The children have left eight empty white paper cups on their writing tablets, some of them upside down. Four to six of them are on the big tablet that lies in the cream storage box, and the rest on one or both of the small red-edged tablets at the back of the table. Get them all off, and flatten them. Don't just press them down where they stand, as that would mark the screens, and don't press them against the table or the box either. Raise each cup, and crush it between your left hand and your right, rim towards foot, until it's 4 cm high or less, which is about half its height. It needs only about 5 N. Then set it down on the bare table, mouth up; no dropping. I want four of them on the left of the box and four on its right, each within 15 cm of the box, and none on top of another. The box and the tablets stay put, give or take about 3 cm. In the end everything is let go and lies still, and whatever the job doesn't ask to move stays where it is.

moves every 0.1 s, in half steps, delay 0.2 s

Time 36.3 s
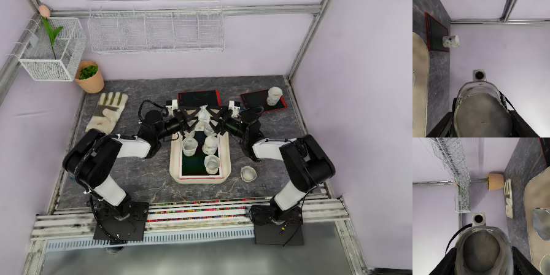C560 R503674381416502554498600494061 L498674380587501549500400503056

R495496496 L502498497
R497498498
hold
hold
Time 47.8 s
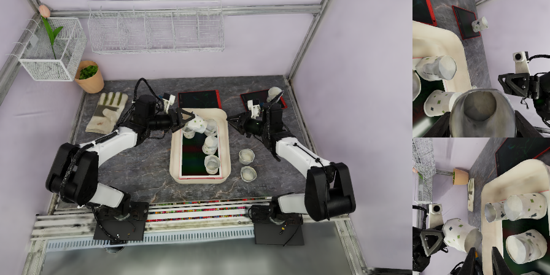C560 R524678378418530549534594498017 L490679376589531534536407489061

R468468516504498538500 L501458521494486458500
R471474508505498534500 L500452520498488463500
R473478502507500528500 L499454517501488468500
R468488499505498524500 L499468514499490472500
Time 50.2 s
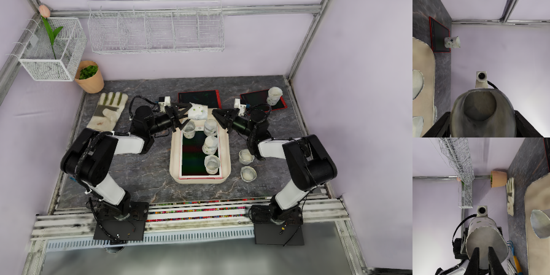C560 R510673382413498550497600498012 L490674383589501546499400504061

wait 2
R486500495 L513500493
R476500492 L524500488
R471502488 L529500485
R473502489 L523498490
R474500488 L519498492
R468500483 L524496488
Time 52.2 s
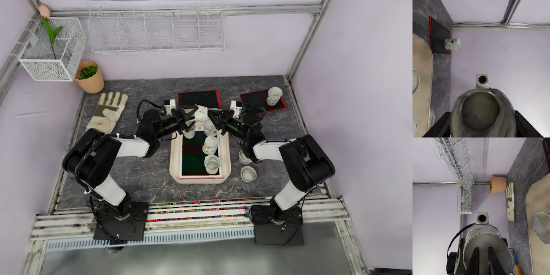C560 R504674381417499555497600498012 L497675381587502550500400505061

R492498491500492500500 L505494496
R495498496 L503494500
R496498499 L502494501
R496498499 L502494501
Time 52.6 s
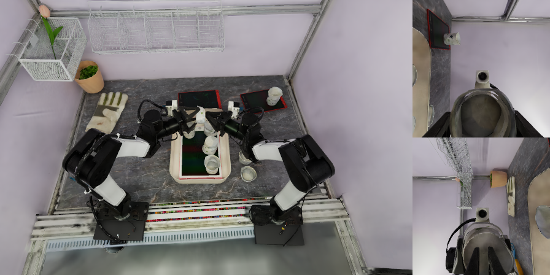C560 R503674380415499552497600498012 L498675380588502548500400505061

R496498499 L502494501
R497498498 L502494501
R496498499 L502494501
R496498499 L502494501
R496498499 L502494501
R496498499 L502494501
R496498499 L502494501
R504498498 L487494500
R511498498 L473496499502500501500
R530500493499498494507 L447502490504502511500
R552502494500500490507 L427510484505500519500
R564506491501506478512 L418524475505498534500
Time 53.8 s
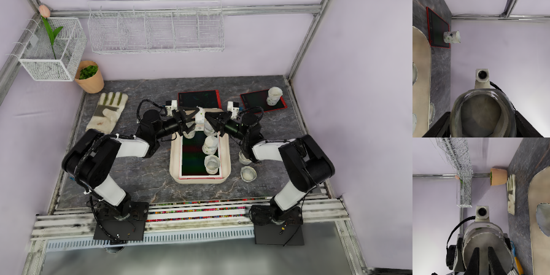C560 R502674378412499548498600498015 L496674378590502544501400504061

R568508494501514468509 L417548474500494546500
R554514488503518457513 L423572466496494555500
R545528484502518448509 L422590463494494561500
R539542485499520442513 L419602461490492566500
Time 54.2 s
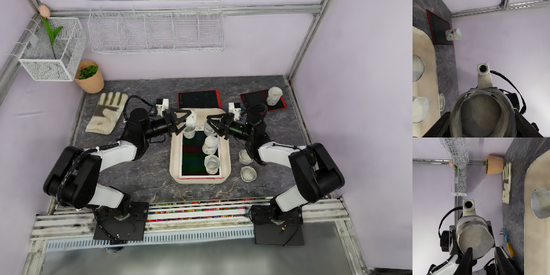C560 R505672371409507541508600501031 L487670371591510541514401493061

R536544489499522439509 L418606460489492567500
R537540491503524437513 L416604458489492567500
R543540493504526435508 L413596459492490567500
R548538494505526434513 L411588462496488568500
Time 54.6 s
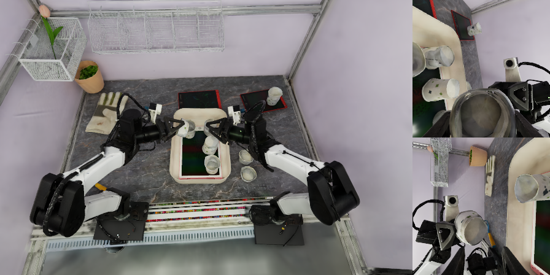C560 R504675362412528537531595503048 L479678362586532539539409489061

R550538493507526432509 L408578462498488569500
R552534494508526433513 L407574464499488570500
R556532492509526432508 L404574462499488570500
R559530495511526433513 L402572460499490570500
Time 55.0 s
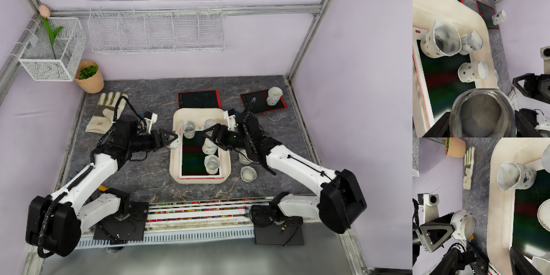C560 R503678354421550536555583507064 L470686354576552539561422485061

R561526496514526433509 L399570458499490570500
R562524497514526433513 L399570458498488572500
R562522497515526431508 L398568455498488572500
R563524500515526431511 L398570452500488573500
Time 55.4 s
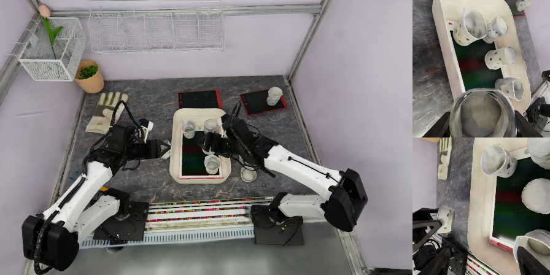C560 R502681346436568535575565511081 L461692347560568541579442480061

R566528500516526429507 L398572450497490573500
R567536501518526431500 L408592455497488573500
R569542502519528432500 L418608463496486575500
R567528518519528449500 L430592477495484559500
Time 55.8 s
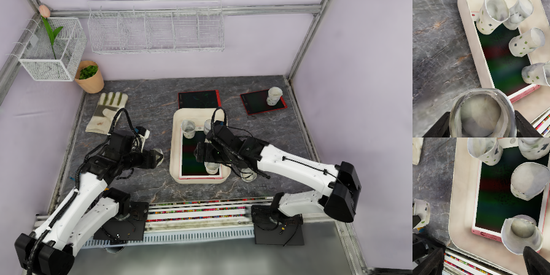C560 R502686338456582535590541516091 L453697340543578546590466474061

R563524526520528457500 L435576496499478547500
R559514532521528466500 L442562511502472537500
R549514532521526469500 L453566509503476532500
R545512530522522471500 L459560511504478528500
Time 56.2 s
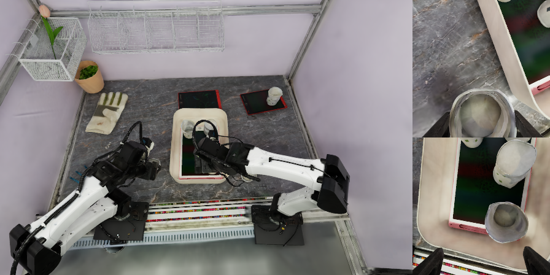C560 R505693334474589537596522515091 L450709336528586543594484470061

R543506533521522476500 L459546517506478525500
R542496537522522481500 L463532519507478520500
R541494539521522483500 L462528516507478518500
R540494540521520483500 L462528514506478515500
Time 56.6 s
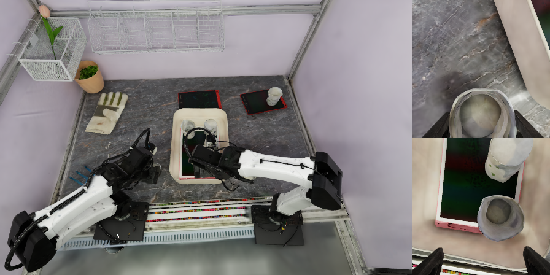C560 R505697332482591537598513516091 L450716335522588542595491470061

R538494539521520483500 L462530511503480515500
R536494538521518483500 L460530510503480515500
R536494538522518484500 L460532510502480517500
R536490538522518484500 L461528508502482517500
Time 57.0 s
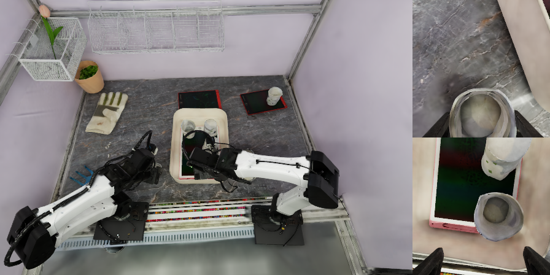C560 R506699331486592537598509515091 L450719336521587544595492471061

R537488541523520487500 L461522508501482516500
R537486544521520489500 L461516508502482514500
R537484544521520489500 L461514508502482514500
R537482544521518489500 L461516505502482514500
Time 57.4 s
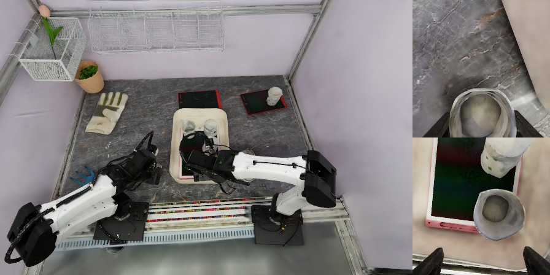C560 R506700331487592538599507515091 L450720336520587544596492471061

R537482544521518489500 L459516504501482516500
R532484540520516490500 L462514504502484514500
R525486534518512493500 L469508504502486511500
R519488527514510495500 L479506501501492508500
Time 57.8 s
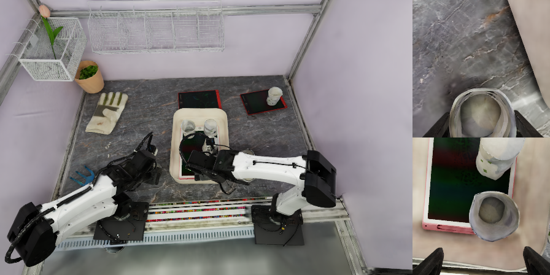C560 R507700332491591541599505512091 L448722337516588545597495475061

R513490520511506496500 L487504500499496504500
R506492512507502498500 L494504498
R502494507 L497502498
R500498503
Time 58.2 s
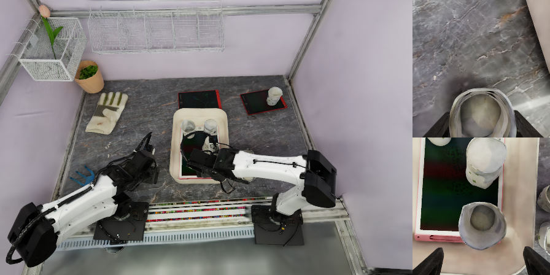C560 R510698335495589546600501509091 L445722337512588547598498480061

hold
hold
hold
R496520512 L503500500500502500524
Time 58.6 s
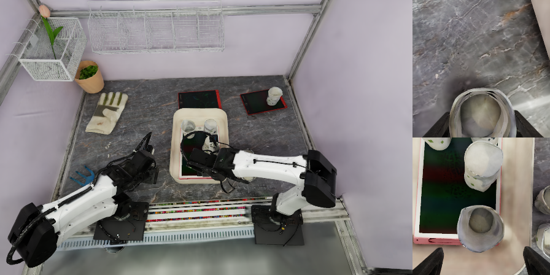C560 R510698336495588547600501508091 L445722337511588546598498480061

R495538524 L503500500500502500524
R494540521 L503500500500502500513
R495546514 L502484491500502500508
R492540507 L499472484500502500508
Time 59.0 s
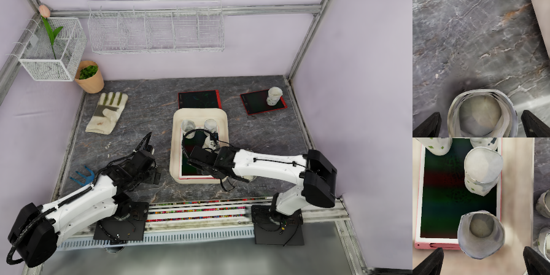C560 R510700339495588548600502506091 L445722337511588546598498480084

R492538507 L497462480500500500505
R495536504 L498456486
R494536501496496499500 L497460490
R496534499496496499500 L493472490
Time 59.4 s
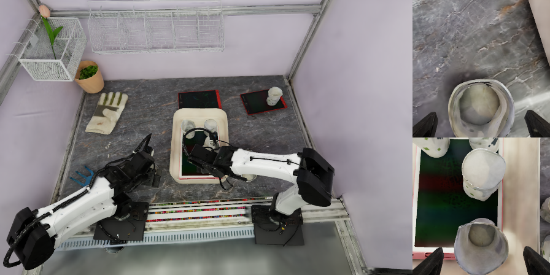C560 R510703341495587549600502507091 L445719334513588546597498477091

R497532498494496498500 L493472492
R497532498494496498500 L496470495
R498532496494496498500 L498468496504496498500
R498532496494496498500 L498468499504496498500
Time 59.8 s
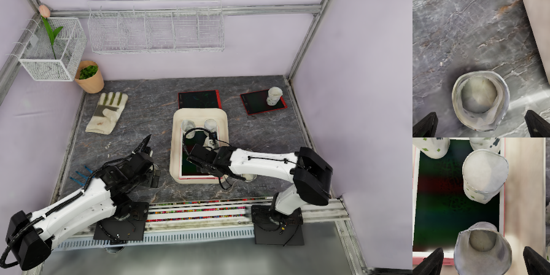C560 R509704343495587549600502507091 L444717332511589544597499477091

R499530494494496498500 L499474502504496498500
R500526493494498498500 L499478504504496498500
R500524490494498498500 L501482506504496498500
R500524490492498497500 L502480507505496496500
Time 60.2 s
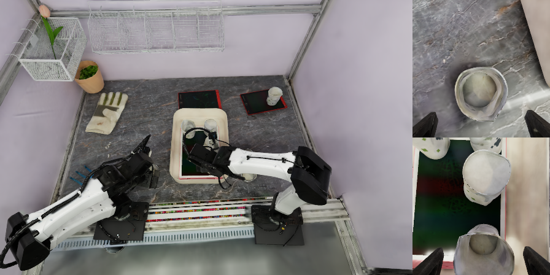C560 R509705343494587549600502507091 L443715331511589544597499478091

R500524490494498498500 L504480508505496496500
R502522491494498498500 L504480508507496498500
R500512493 L504484508505498496500
R497504498 L502490504
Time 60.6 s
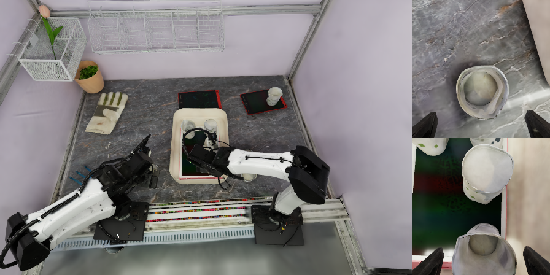C560 R509708342495588548600501508091 L443714331511589544598499479091

L500496503
hold
hold
hold
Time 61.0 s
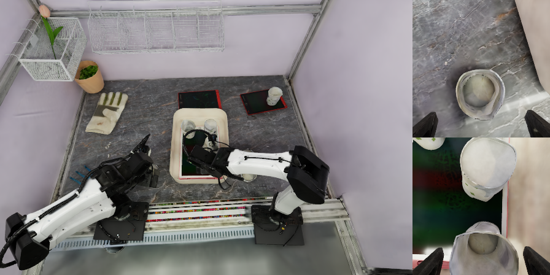C560 R509708342495588547600502508091 L444713332512588546598498478091

hold
R500498500500500500466
R500500500500500500466
R500500500500498500483
hold
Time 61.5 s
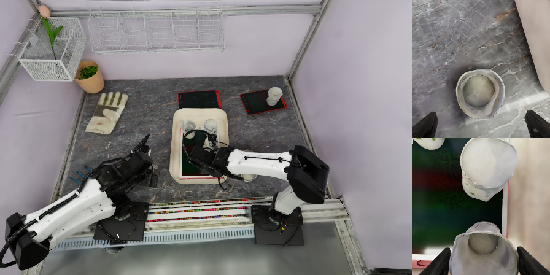C560 R509708342495588547600502508061 L444713332512588546598498479091

hold
hold
R501484498 L502488501501500496500
R501468498500500503500 L505474504500498490500
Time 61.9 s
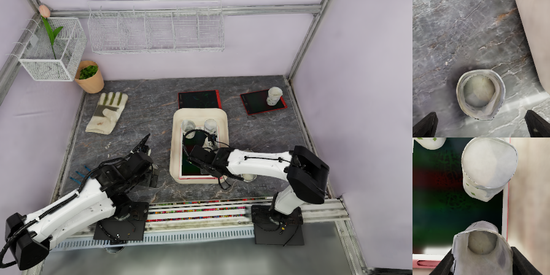C560 R509708342495588547600501509060 L444713332511588546598498479091

R500426500499502512500 L510444507497498478500
R499386502500502520500 L515424507494500468500
R496350502500502533500 L524418511493504460492
R500340500499502537500 L536428509491510456492
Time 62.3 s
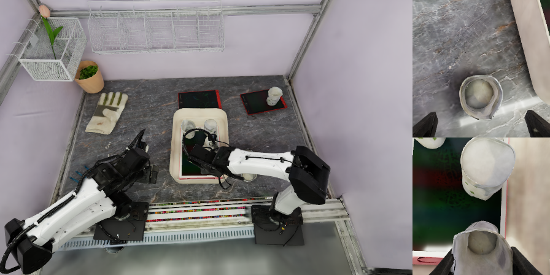C560 R508702342492588546600505508060 L443705335516586548598490486091

R507364498497502533500 L545454514490514457487
R508388496497500530500 L554472518489516459491
R508416493495500524500 L554482518491518463495
R505436506494500531500 L560474533497514458491
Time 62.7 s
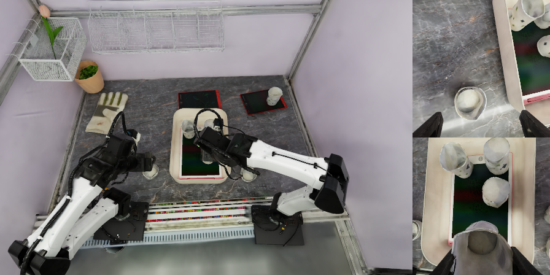C560 R507679344475584548597525507060 L446695339530583546595471491076

R500444520497500540500 L564462549502510451491
R497460533498500549500 L568456559504508445487
R487472540500498556500 L568452562504506442491
R479482544504496558500 L569448565505504441487
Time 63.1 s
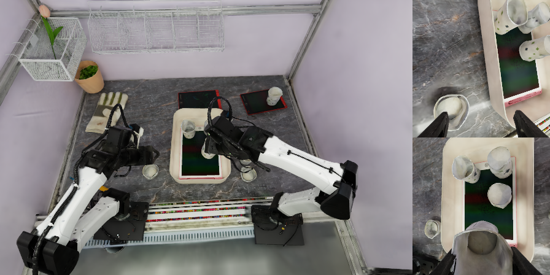C560 R510673348462580546591542501060 L453694346547578541587451493061

R472480549505494562500 L569444565506504439491
R468470551509494564500 L567440567506504439487
R466458555511494568500 L566438565508502440491
R464452553512494570500 L566436565508502440488
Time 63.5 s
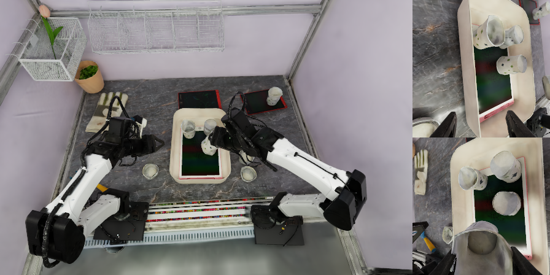C560 R512677354448573545580559497060 L459691355562568540575434497046

R464450553512494570500 L563434566508502440492
R467448553512496570500 L561438565506502439487
R468450556512496570500 L561438562505502441491
R470456555511496568500 L561438559505502441487
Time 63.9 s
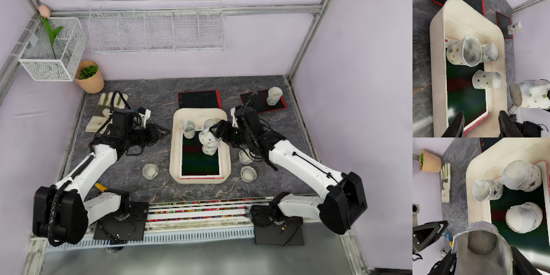C560 R511677363431556547561579495060 L467686366575551543556417501031

R473454555511496568500 L559440555505502441491
R476448555513496568500 L560442550505502441490
R477442550516496565500 L557446541505504444494
R481438535517496553500 L546450525507506455500
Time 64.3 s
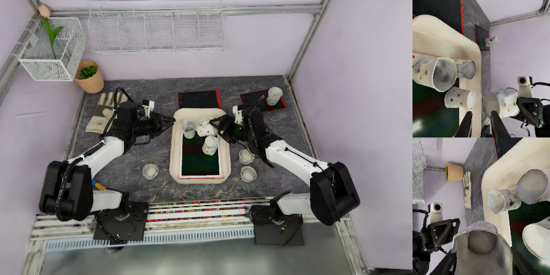C560 R510680372421537548537592491060 L474681378583532546533406505015

R484436528518496546500 L543454510508506463500
R487436523518496542500 L543458500509506469500
R493448522515498537500 L544468496506506472500
R495460516511498531500 L535480497504504475500
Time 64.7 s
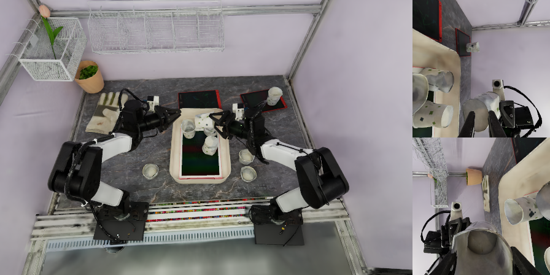C560 R508678378415518550517598493060 L480676383587516547515401505013

R496462512511498526500 L526484495505502481500
R496462509510498523500 L522486491505502484500
R498466509510498520500 L521490489504502485500
R500470507508498519500 L523496487503502487500
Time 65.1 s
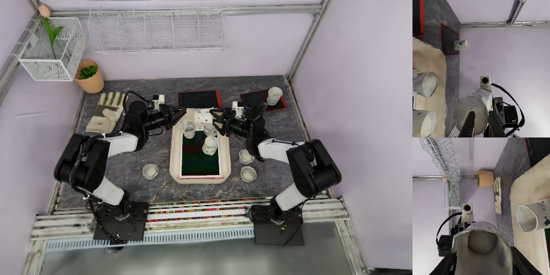C560 R508676381414508551506600494060 L485674385588506547505400505013

R500474507509498517500 L524500485501502488500
R500476503509498514500 L518500486503502492500
R500476500507498510500 L511498486504502495500
R500476497508498509500 L505500486
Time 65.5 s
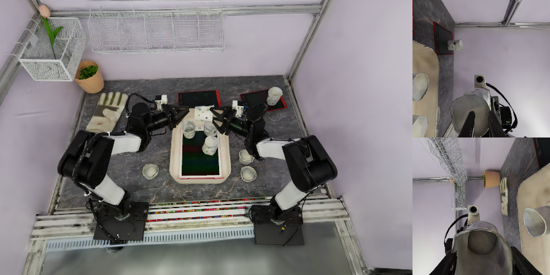C560 R508676382414504551501600495060 L487673385588503547501400505013

R500478497508498506500 L507502485
R500480497508498506500 L507504485
R500482497506498505500 L506504482502506497500
R500486497505498504500 L505504486
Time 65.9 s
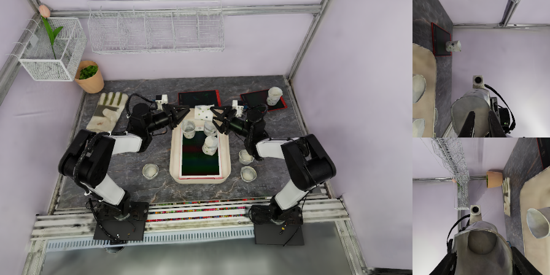C560 R508675382414501551499600496060 L487673385588502548500400504013

R501490498 L504502491
R500494500 L504500495
L502500494
L501502496
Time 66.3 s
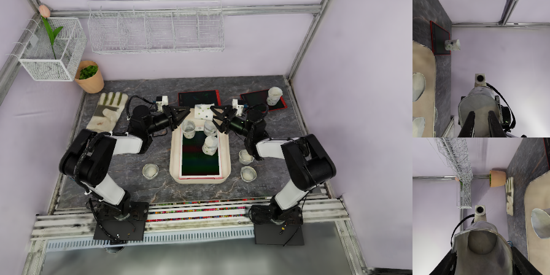C560 R508673382414499550498600497060 L488673384588500548499400503013

L502502497
hold
hold
hold
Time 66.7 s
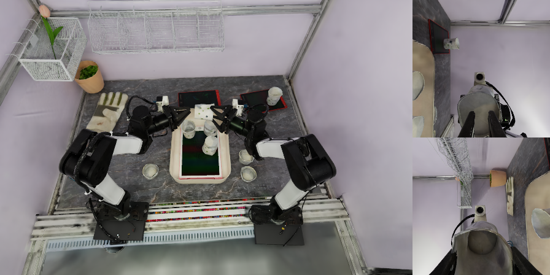C560 R508673382414499550497600497060 L488673383588500547499400503013

R486498495 L512502494
R477498490 L523502490
R471498488 L527502488
R470498487 L520502493
R473498489 L515502497
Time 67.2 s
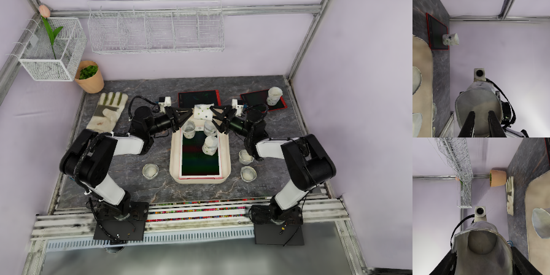C560 R506673381414499551497600497060 L491673381589500545499400503013

R468498486 L522502491
R465498481 L528502483
R458498476500492500500 L533502477
R458500473500490500500 L534502475499508502500
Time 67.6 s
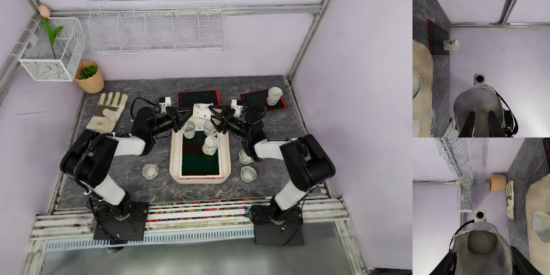C560 R506673382416499555497600498060 L491673383587500550499400503013

R463498476500490500500 L528502476499508502500
R467498477500488500500 L523502480499508502500
R471498478501488498500 L519502482499508502500
R471500478501488498500 L519502482499510502500
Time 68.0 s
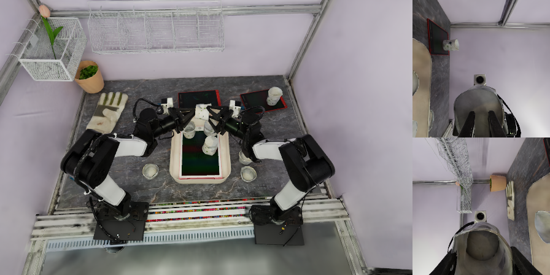C560 R504673382417499556497600498060 L493673382586500551499400503013

R471500478500488500500 L519502482499510502500
R470500477500488500500 L519500482499510502500
R473500479501488498500 L516502482499508502500
R479498484501490498500 L510500487499506502500
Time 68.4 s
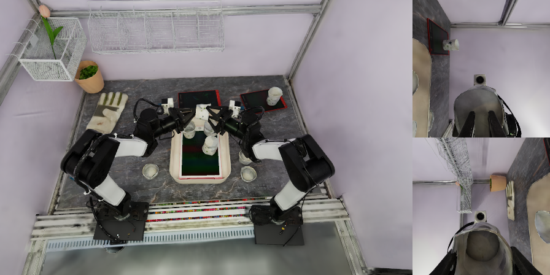C560 R503673381417499555498600498060 L494673381587500550499400503013

R486498489503492500500 L505500494
R489496492503492500500
R492494494504494501500 L498494499
R494492495504494501500 L497492500
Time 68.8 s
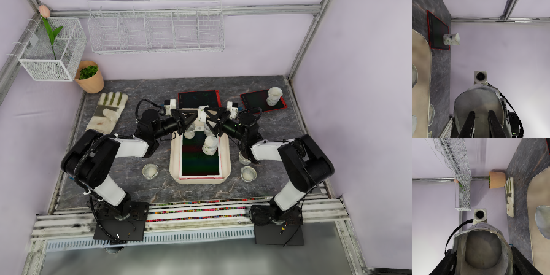C560 R501674380415500553498600497060 L496674380588502547500400505013

R495492496 L499494502
R495492496 L499494502
R495492496 L499494502
R495492496 L499494502
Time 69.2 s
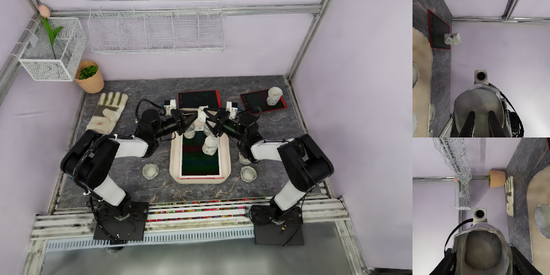C560 R501674380415500553498600497060 L496674380588502547500400505013

R495492496 L499494502
R495492496 L499494502
R495492496 L499494502
R495492496 L499494502
R495492496 L499494502
R511494496 L492494501
R525494497 L483494502
R549500495503496490500 L463496502506502502509
R572508497505498481500 L445498506508502506509
R588520504504504468500 L439502511514504518516
R598540517503510457500 L443506515518504526512
R591562519498512446500 L462512514523510535517
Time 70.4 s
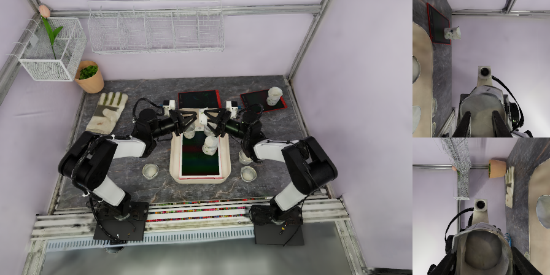C560 R504671376410502544503600502060 L492674378591504542502400504026

R587568518498512440500 L474512518527512541511
R587564521499512439500 L477514520529514545516
R591564519500512437500 L475518519528512546511
R595568517499514436500 L474524518528512549517
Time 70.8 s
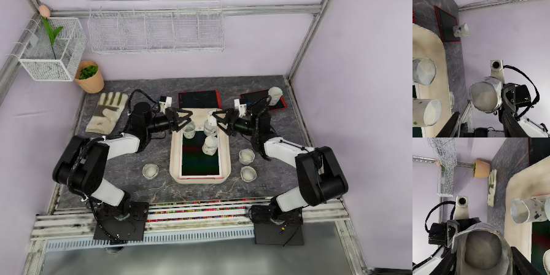C560 R514677377412524542529596506060 L490676377593517532521403490050

R597570511498514433500 L472528517527512551512
R600568511499514432500 L469528517527512551517
R604566512502514431500 L467530517527512551511
R609564513502514431500 L465536519527512551516
